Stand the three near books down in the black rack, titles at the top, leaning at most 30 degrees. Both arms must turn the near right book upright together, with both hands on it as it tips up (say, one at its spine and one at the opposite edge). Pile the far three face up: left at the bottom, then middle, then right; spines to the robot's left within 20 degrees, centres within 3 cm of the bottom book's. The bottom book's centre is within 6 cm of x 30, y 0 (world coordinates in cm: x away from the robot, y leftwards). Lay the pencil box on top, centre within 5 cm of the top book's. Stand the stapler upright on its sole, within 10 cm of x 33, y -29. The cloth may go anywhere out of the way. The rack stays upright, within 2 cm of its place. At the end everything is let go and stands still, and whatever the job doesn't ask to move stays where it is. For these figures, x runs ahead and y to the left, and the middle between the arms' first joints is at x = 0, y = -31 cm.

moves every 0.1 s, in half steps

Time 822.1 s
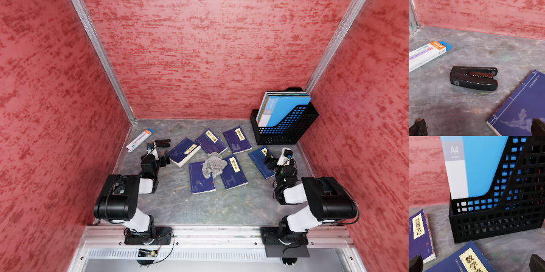C551 R601688372517508598598504482090 L438699378493535594599493510090

R498512513488498497489 L529510527488510506500
R500522524478496496489 L558522556476522513500
R498526532468494494494 L585528573465532519500
R495522533466492493500 L595536570458536522500
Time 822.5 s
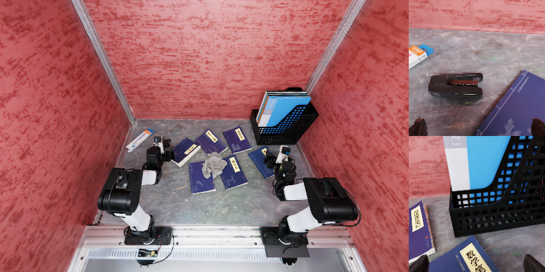C551 R600690375515517597599501484080 L447698388501542591600497500090

R498528523462492491500 L598546546454538527500
R499536515458492491500 L597554533451538528500
R501534507455490492500 L600556518449540529500
R500526500457490493500 L601552510451540530500
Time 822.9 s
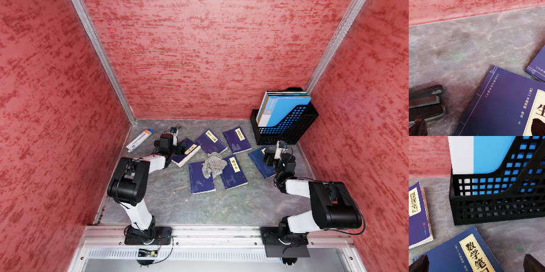C551 R600694378512534593599495488080 L464701397512558580598507480090

R499518493459490494500 L601546497451542530500
R498516486458488496500 L600542485452544531500
R498512477457488497500 L598540471451544532500
R497506470457488497500 L595538463451546532500
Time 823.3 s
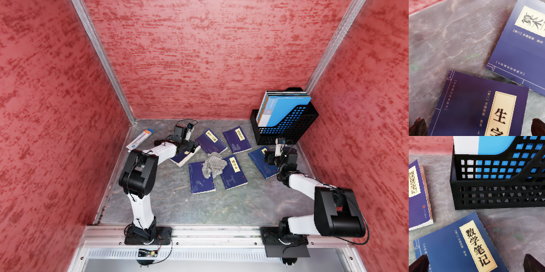C551 R599695377509551586600492494080 L481703399519573565590513458090

R494502462457488497500 L592536451451546532500
R493498455456488499500 L588534440451546532500
R493494444458488500500 L581530428453548533500
R492490437457488502500 L578528420454548531500
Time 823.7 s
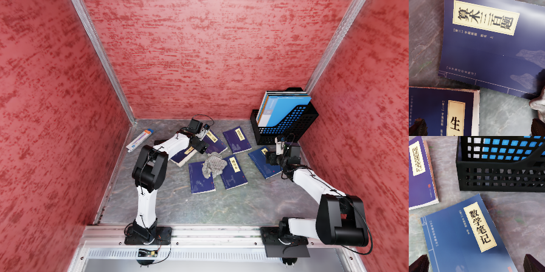C551 R598694372505566575600492501080 L498704395522586546576515436090

R490486427459486503500 L572524408454548531500
R488482423458486504500 L566520403453548533500
R486478414458486504500 L558514392453550533500
R485472406457486506500 L551510387453550533500
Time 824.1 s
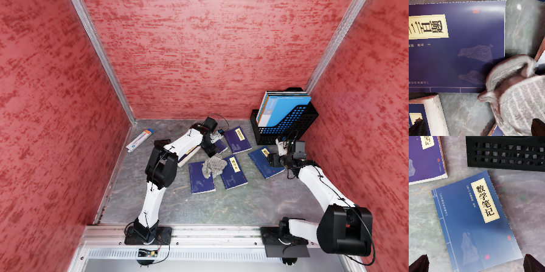C551 R597690363500578562600494508080 L512703385519594527556512418090

R483470397459486507500 L539506377453550533500
R482466389458488509500 L532502371453548533500
R484478413468490507500 L509506396462534529500
R488490441478492505500 L492510428470522521500
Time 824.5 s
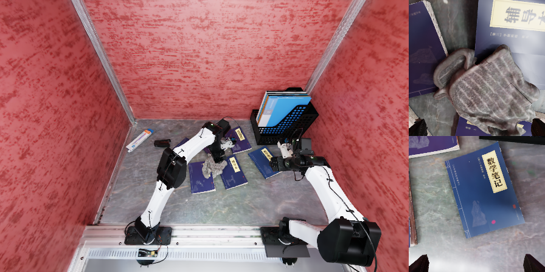C551 R595685352495587549599498513080 L521700371512599510536505407090

R493500463486494502500 L477516456478510514500
R495498478492496503500 L476516475484504510500
R497492488 L484514483488502507500
R498490490 L484514486490502506500
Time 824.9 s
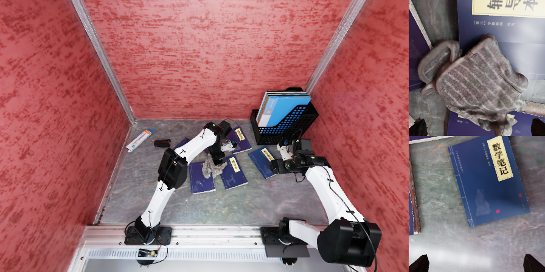C551 R595686349494589544599500514080 L520701368509599505533501406090

R498488495 L489512490491502505500
R498488499 L494506495
R500492500 L496502498
hold
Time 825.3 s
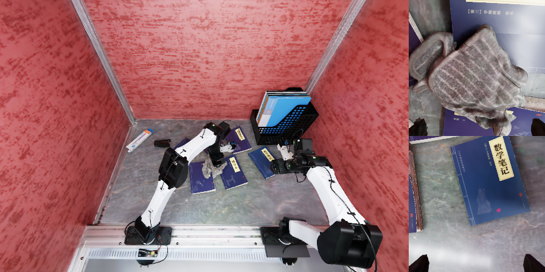C551 R595685348493589545599501515080 L518703367507600501533499405090

L502496501
L504498502
L503498504
hold
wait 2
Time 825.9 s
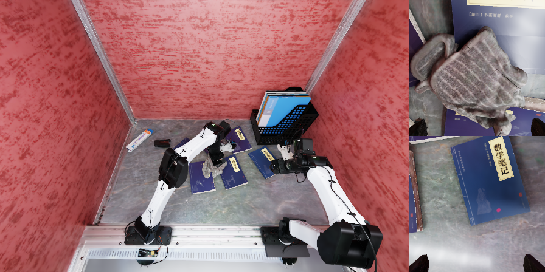C551 R595685348493589545599501515080 L518702367508600502532499405090

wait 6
L508526511506500496500
L518552522511498492500
L517552519511498492500
L514554518510498494500
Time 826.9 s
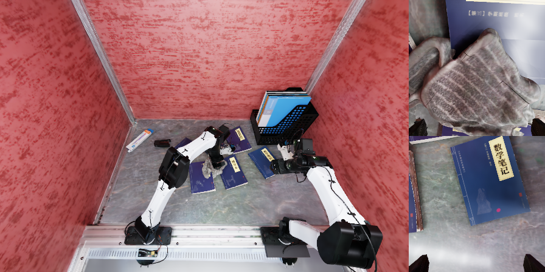C551 R595685348493589545599501515080 L519710368508600502532499405090

L512558512507500494500
L505562504
L500558500503500499500
L499550497500498500500
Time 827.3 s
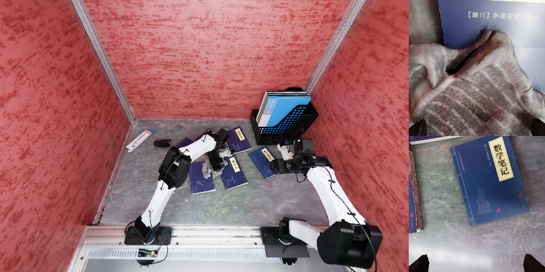C551 R595685348493589545599501515080 L519716368510599503532500405090

L495552496498498504500
L491552491497500505500
L486552487494500508500
L486550487494500508500
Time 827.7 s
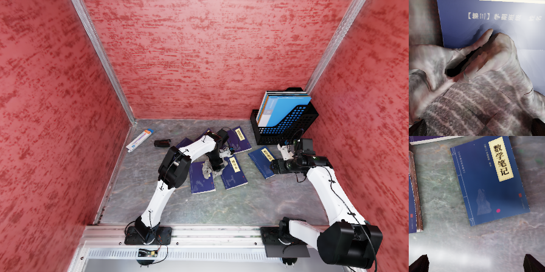C551 R595685348493589545599501515080 L520717368511599504533500405090

L486550487494500508500
L486550487494500508460
L486550487496500509460
L485552490497498512460
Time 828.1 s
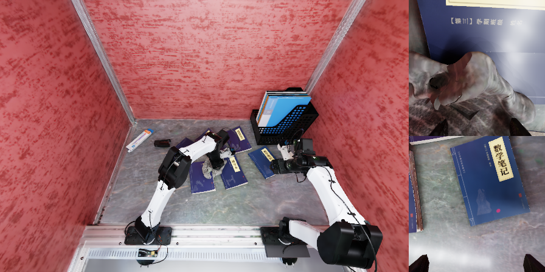C551 R595685348493589545599501515080 L521717366514599500531496405048

L478550500500498513460
L475548506502496514460
L471548515506496516474
L469550519506494516489
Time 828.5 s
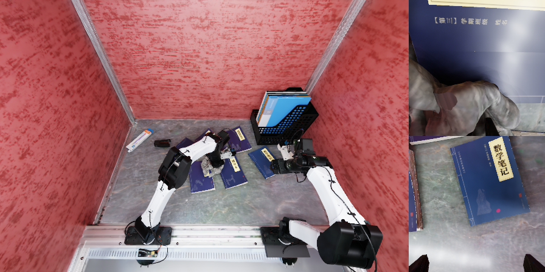C551 R595685348493589545599501515080 L522717365514599499531494405009

L471550515506496516491
L472550513504496515491
L472550513504496515491
L472550513504496515491
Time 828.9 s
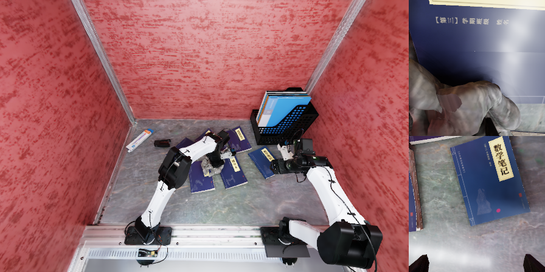C551 R595685348493589545599501515080 L522717365514599499531494405009

L472550513504496515491
L472514513504496515491
L472480513504496515492
L472436513504496515492
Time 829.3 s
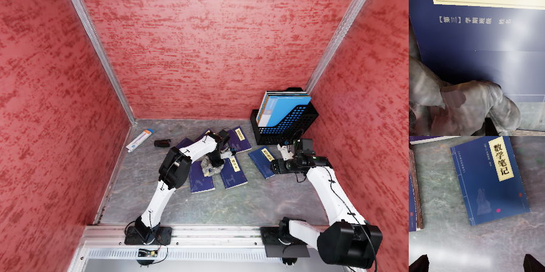C551 R595685348493589545599501515080 L521715366512599500531496405009

L474396512505496513492
L480412506503496508492
L481452493498498508492
L475494482493498510492
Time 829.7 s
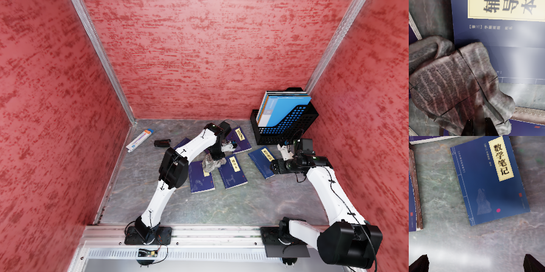C551 R595685348493589545599501515080 L521703368511599503532500405009

L478500485496498509492
L486500493499498506492
L486500496
L490498498
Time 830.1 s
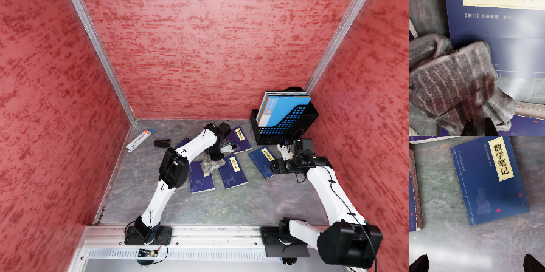C551 R595685348493589545599501515080 L519704367508600502532499405009

L495496497
L497492501
L500492500
L500492500
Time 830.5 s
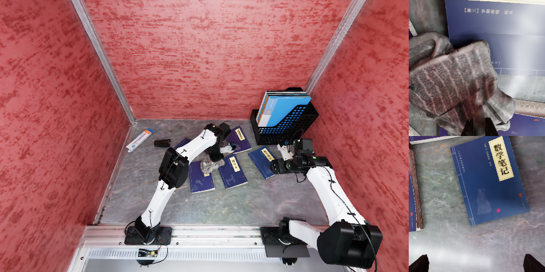C551 R595685348493589545599501515080 L518705367507600501532499405009

L500492500
L502490501
L503488504
L503488504
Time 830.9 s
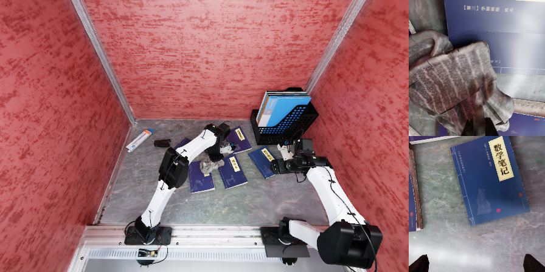C551 R595685348493589545599501515080 L518705367506600501533499405009

L503490504
L504492502
L502496501
hold
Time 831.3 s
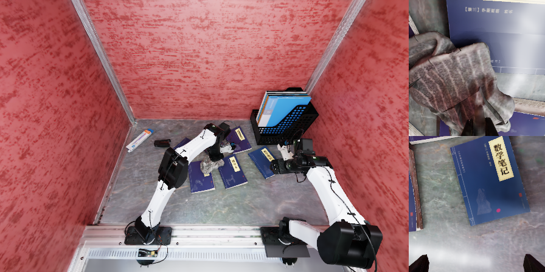C551 R595685348493589545599501515080 L518704367507600502533499406009

hold
hold
hold
L443470526500486500492
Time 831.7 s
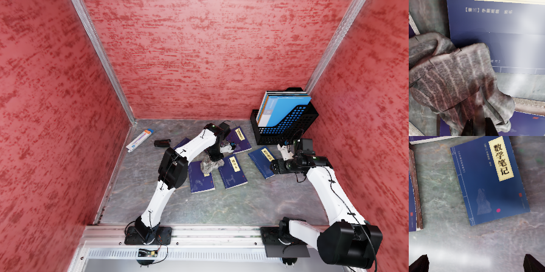C551 R595685348493589545599501515080 L518703367507600502533500406009

L386442550500472500492
L330426559498458499492
L305426552498452499492
L308448522495454502492
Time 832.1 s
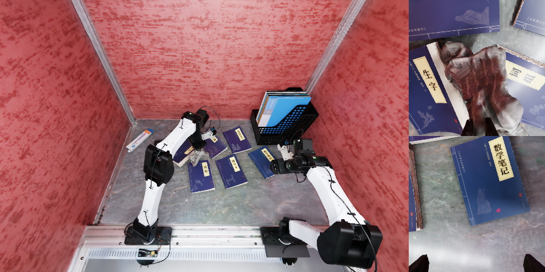C551 R595685348493589545599501515080 L491691379508599507556502417009

L319472498492458503492
L323498481490458502492
L322508473493458501492
L324512461496454500492
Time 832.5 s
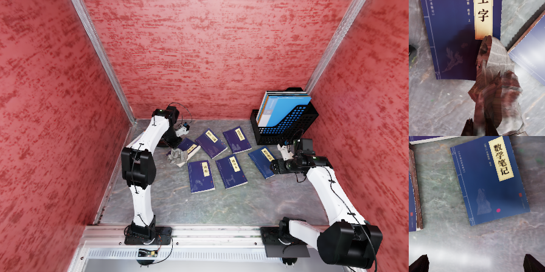C551 R595685348493589545599501515080 L459688376505600505576499435009

L328508456500454500492
L338506441501452498492
L343508430503452499492
L352514410501450498492
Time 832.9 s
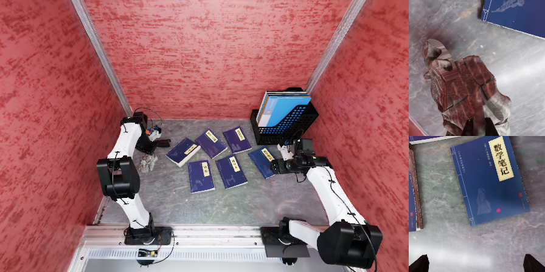C551 R595685348493589545599501515080 L430688364503600507593500462009

L363520397501450498492
L378528380501448498492
L389534370501446498492
L410548358501444498492
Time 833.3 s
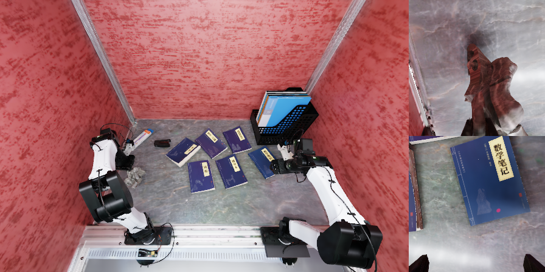C551 R595685348493589545599501515080 L408691342500600507600500497009

L424558351503442499492
L449578345503442499492
L464590343503440499492
L482590403503462499492
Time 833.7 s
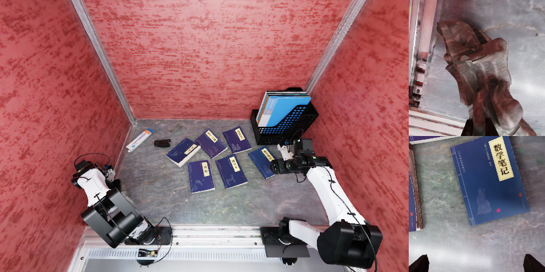C551 R595685348493589545599501515080 L400702313499600506594499535009

L488582464502486501492
L490574511504504502492
L489576519504508502492
L493558514502508501540
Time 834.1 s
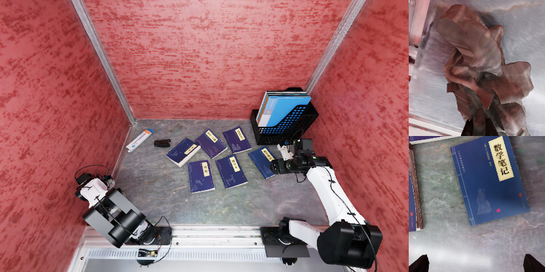C551 R595685348493589545599501515080 L399712310498600506592500540014

L495538515502506501540
L495522515504506500540
L506522507500506496533
L512522503497506492526
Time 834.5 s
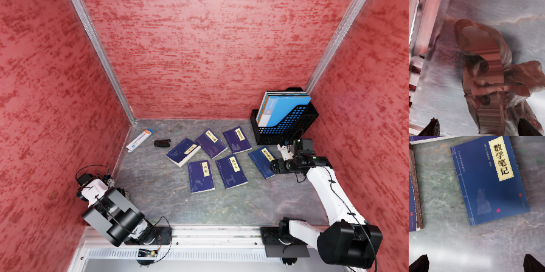C551 R595685348493589545599501515080 L397714311494599508592502539073

L513522500497506492511
L513516502497506492500
L508506502
L504502502
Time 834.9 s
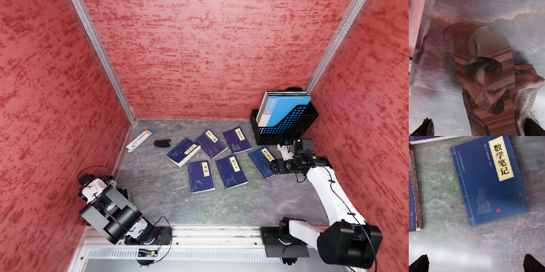C551 R595685348493589545599501515080 L398716312497600508593500537078

hold
hold
L500458500
L500418500
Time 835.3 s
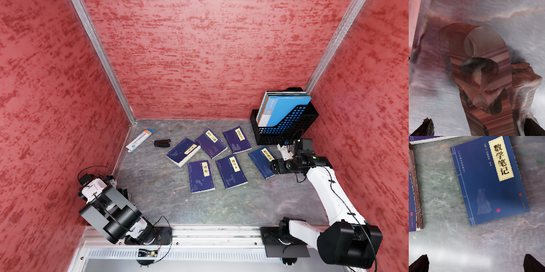C551 R595685348493589545599501515080 L398715312499600507593499537078

L497378501
L501356498
L513400491
L522450482494498493500
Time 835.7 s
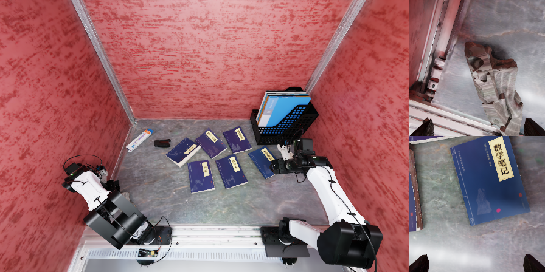C551 R595685348493589545599501515080 L395696314494599510593502536078

L525488479493498492500
L518494486495498496500
L508494493
L504494495
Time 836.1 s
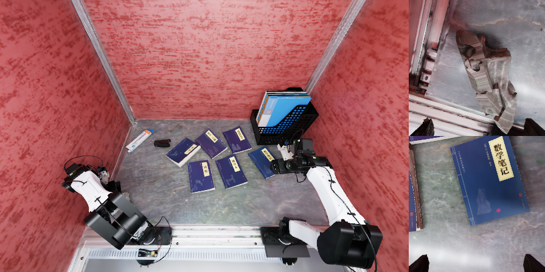C551 R595685348493589545599501515080 L398696312498600508593499536078

L502494496
L501496498
hold
hold
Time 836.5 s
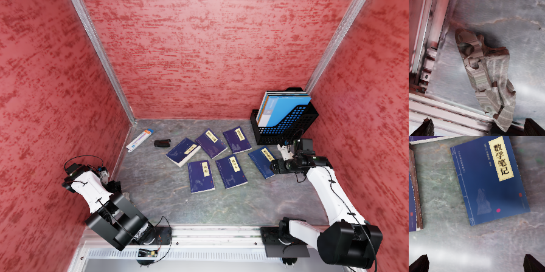C551 R595685348493589545599501515080 L398695312497600508593499536078

hold
hold
R456502532496496514480 L515512547512502493481
R412506565493490530480 L532522597523504484481
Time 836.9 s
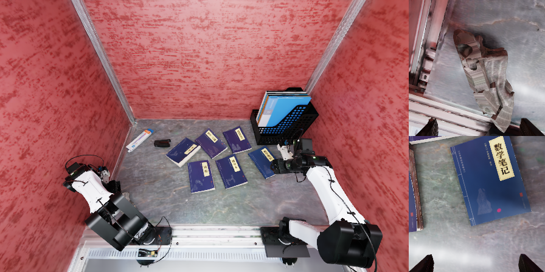C551 R593686349491590543599503516066 L400695314498600509593498535065

R370510587488486543489 L556532635533506473489
R351506595489486552500 L567538649536504466500
R341506584486490553500 L584534646536502462500
R334510574481490553500 L595528640536502457500
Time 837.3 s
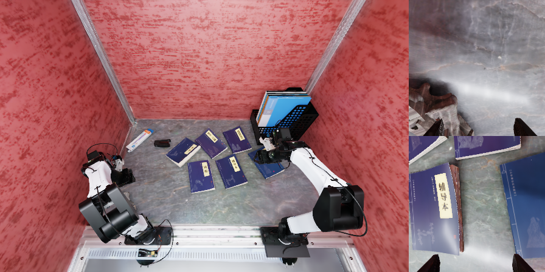C551 R572690362469589533594524522060 L411701335514597522594480527060

R329518556475490552500 L611520630531502453500
R328526545472490551500 L620514621527502448500
R327530529469490547500 L633508607521504446500
R325534519465490545500 L641506595518506444500
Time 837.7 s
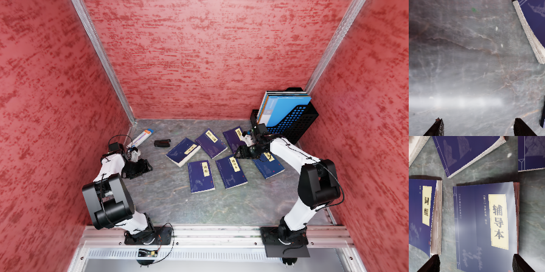C551 R547697368450585517586546523060 L431704351536588529588457520060

R326538504462490542500 L651500578511510443500
R328544494459490540500 L656498563506512441500
R333550479456488537500 L661498543498514439500
R337552469453488533500 L663498531493516439500
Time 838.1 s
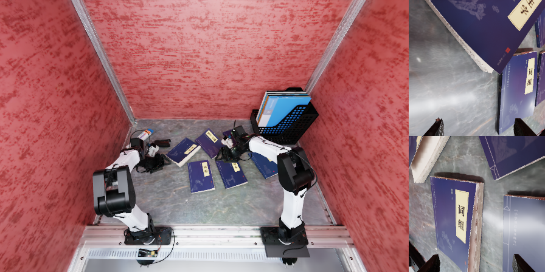C551 R522706367437577497576563517060 L455704359560576525576436512060

R388532476467492524500 L665512512487518439500
R434510484479496517500 L665526496484520439500
R470492493490500513500 L613522496488514455500
R485490504493502510500 L558506503495506469500
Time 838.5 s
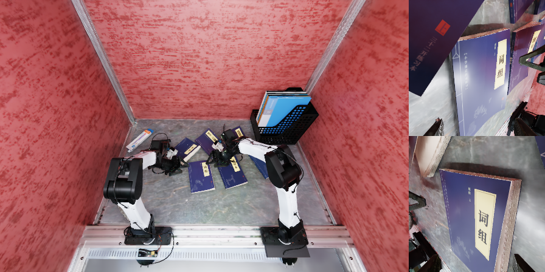C551 R511710363432573488572569512060 L478709357578562511561422512060

R488492503497500507500 L516490517502500481500
R490494502497498507500 L504490515504498486500
R492498503 L501494512502498490500
R495502502 L499496511503498493500
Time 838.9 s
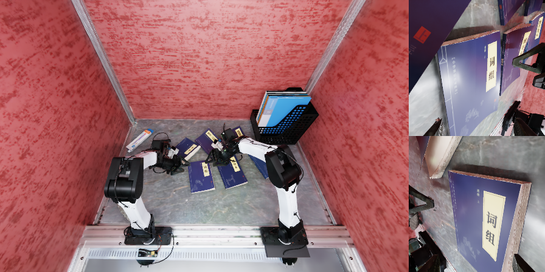C551 R510708364430570487569571512060 L480708358580558512557419511060

R498508499 L498500508503500495500
R501508498 L498502504
R501506498
hold
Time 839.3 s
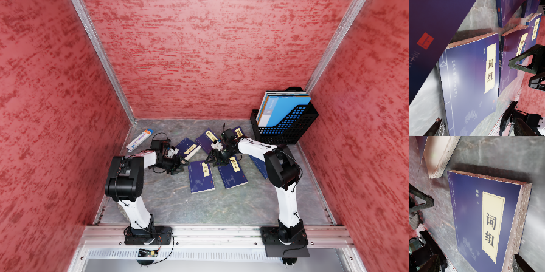C551 R510709364430570486569572511060 L480708359582557512555418512060

hold
hold
hold
R503526499 L507526499
